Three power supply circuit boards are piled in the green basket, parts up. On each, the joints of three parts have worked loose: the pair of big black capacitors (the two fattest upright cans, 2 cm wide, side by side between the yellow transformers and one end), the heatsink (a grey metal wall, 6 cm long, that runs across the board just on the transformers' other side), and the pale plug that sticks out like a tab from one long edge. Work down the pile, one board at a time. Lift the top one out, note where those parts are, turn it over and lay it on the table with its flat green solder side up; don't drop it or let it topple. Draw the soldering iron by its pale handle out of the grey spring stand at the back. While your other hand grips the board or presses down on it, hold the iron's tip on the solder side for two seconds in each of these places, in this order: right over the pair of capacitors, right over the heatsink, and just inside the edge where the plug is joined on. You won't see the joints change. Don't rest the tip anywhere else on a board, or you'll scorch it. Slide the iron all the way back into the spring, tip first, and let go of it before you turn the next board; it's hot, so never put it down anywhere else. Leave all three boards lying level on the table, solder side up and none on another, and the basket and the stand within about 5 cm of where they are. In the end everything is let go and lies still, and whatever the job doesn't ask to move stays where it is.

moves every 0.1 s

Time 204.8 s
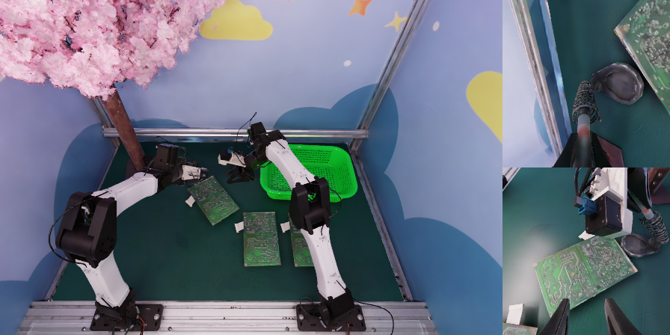C551 R481680386425565487485501599036 L438689406510567573492574433014

L500505508
L500505508
L500505508
L499504506
L499502504
hold
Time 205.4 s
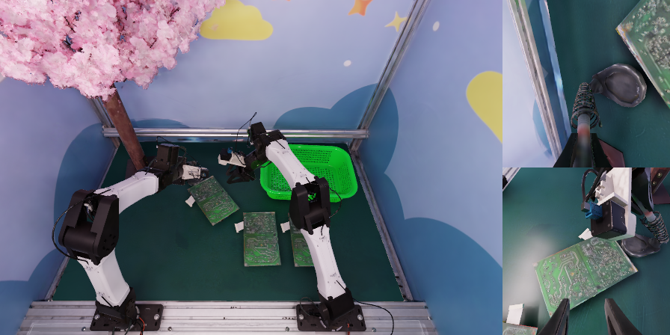C551 R481680386425565487485501599036 L438690408510567573491574433014

hold
hold
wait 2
L500500500500500500524
L500500500500500500524
L500500500500500500519
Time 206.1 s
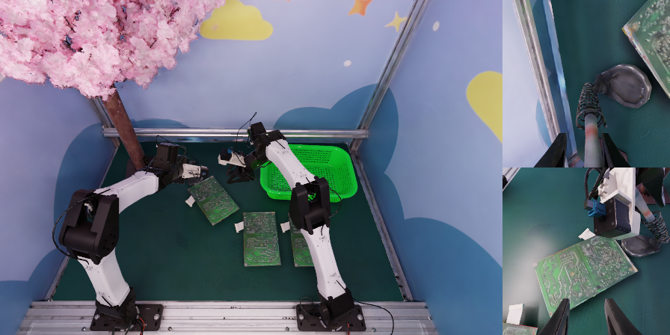C551 R481680386425565487485501599036 L438689409511566575492575435036

L500503497
L500506496
L500505496
L499500490
L498494484
L496483471
L495470459
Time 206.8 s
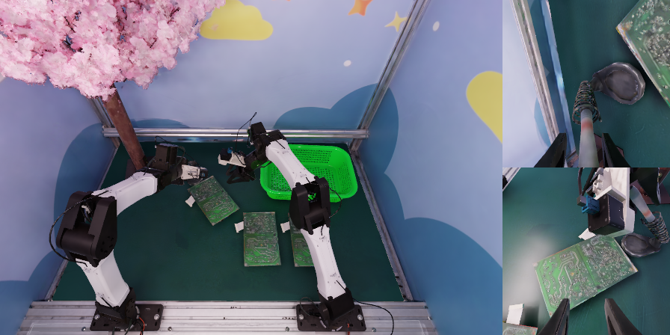C551 R481680386425565487485501599036 L438688405510567573492574433036

L495459452
L495457452
L495471458
L497485464496499501500
L498500474494499501500
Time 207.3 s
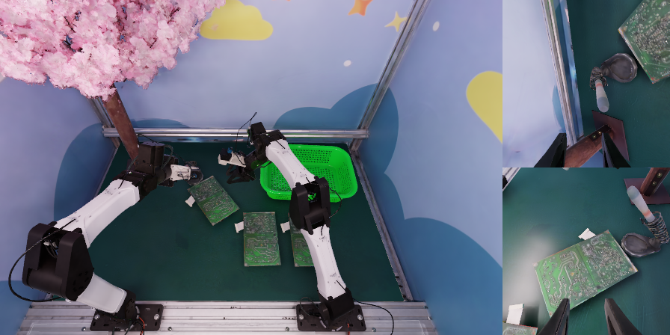C551 R481680386425565487485501599036 L435671393511564576492577437036

L499507481494499501500
L499508486496499500500
L499505489497499500500
L500503490
L500500492
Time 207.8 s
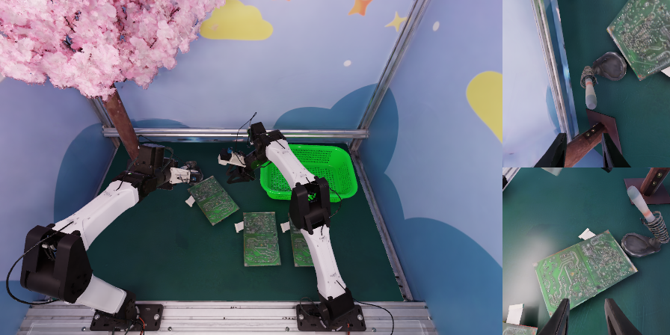C551 R481680386425565487485501599036 L435672390510567574491575434036

L500500493
L500500495
L500500498
hold
hold
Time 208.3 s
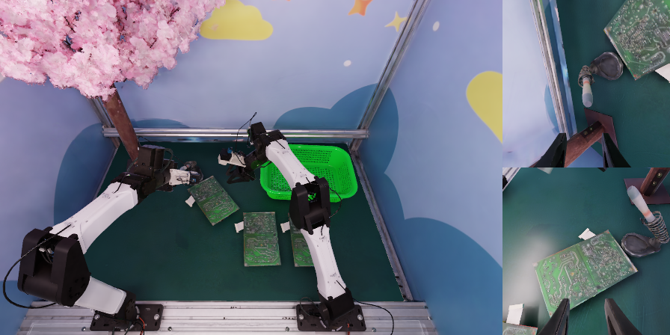C551 R481680386425565487485501599036 L435672389510567573492574433036

hold
hold
hold
hold
hold
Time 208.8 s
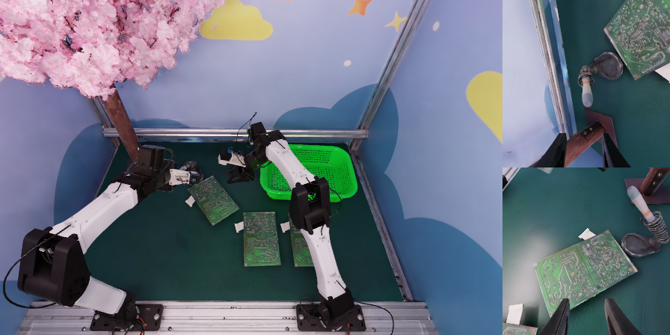C551 R481680386425565487485501599036 L435672389510567573492574433036

hold
hold
hold
hold
hold
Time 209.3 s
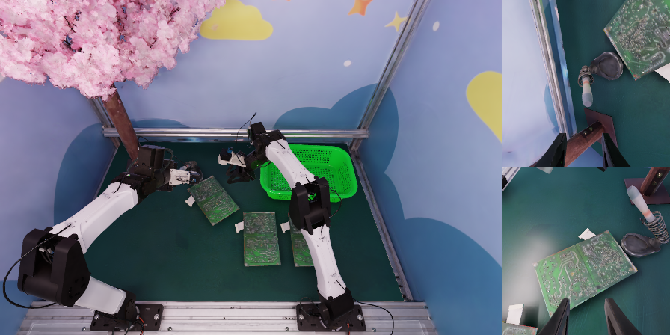C551 R481680386425565487485501599036 L435672389510567573492574433036

done
